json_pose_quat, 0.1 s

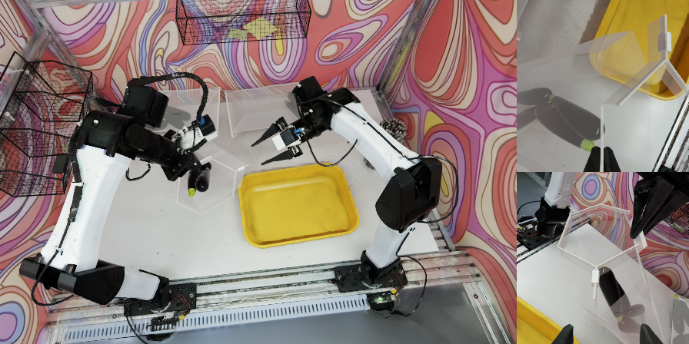R 275 -18 289, -27 91 -30, 78 39 48, 48. L 253 143 303, 20 -44 -87, -90 -43 1, 1. Camera -114 14 865, 50 -3 -86, -10 -99 -3
{"right": {"position": [0.275, -0.018, 0.289], "rotation": [0.364, -0.297, -0.750, -0.465], "gripper": 0.048}, "left": {"position": [0.253, 0.143, 0.303], "rotation": [0.138, 0.821, -0.513, 0.209], "gripper": 0.001}}

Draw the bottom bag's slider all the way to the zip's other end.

{"right": {"position": [0.276, -0.018, 0.291], "rotation": [0.360, -0.296, -0.751, -0.468], "gripper": 0.049}, "left": {"position": [0.252, 0.143, 0.303], "gripper": 0.000}}
